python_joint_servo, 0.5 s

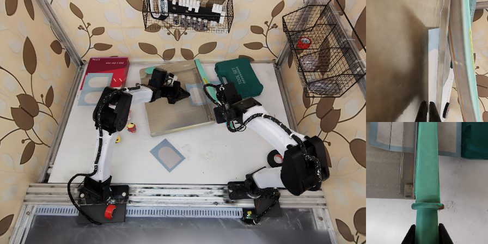R joints 24 76 52 -39 10 7, 296 -200 135, 49 4 -87, 22 -97 7, 22. L joints -28 136 91 1 42 -58, 459 -55 63, 19 -85 -50, 9 -49 87, 1. Camera -185 -30 919, 50 0 -87, -3 -100 -2
right.servo_j([0.414, 1.323, 0.915, -0.678, 0.171, 0.126])
right.gripper.move(0.022)
left.servo_j([-0.486, 2.368, 1.595, 0.013, 0.734, -1.006])
left.gripper.move(0.001)

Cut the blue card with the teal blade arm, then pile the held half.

right.servo_j([0.444, 1.250, 0.610, -0.316, 0.216, 0.155])
right.gripper.move(0.000)
left.servo_j([-0.485, 2.370, 1.598, 0.010, 0.744, -1.003])
left.gripper.move(0.000)
